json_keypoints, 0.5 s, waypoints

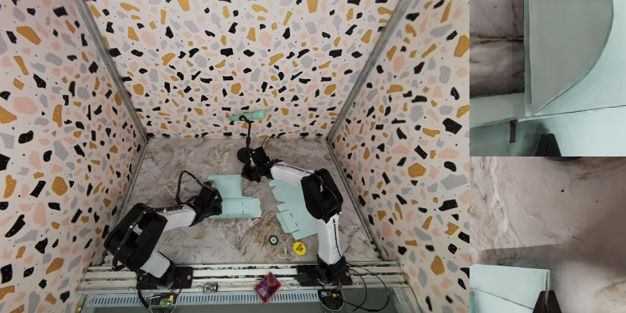R 441 -12 50, 37 46 -80, -15 -82 -54, 2. L 286 123 16, 50 -31 -81, 0 -93 36, 0. Camera -129 63 868, 65 -3 -76, -2 -100 2
{"right": {"points": [396.1, -67.5, 146.9, 442.6, -3.0, 56.4, 439.3, -21.0, 44.5]}, "left": {"points": [226.3, 160.1, 113.3, 286.2, 113.3, 19.9, 286.2, 132.0, 12.7]}}

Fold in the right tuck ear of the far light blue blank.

{"right": {"points": [401.4, -35.3, 163.0, 442.5, 3.3, 56.5, 441.0, -17.4, 50.6]}, "left": {"points": [221.4, 162.2, 107.3, 276.0, 116.6, 10.1, 275.8, 135.4, 3.3]}}
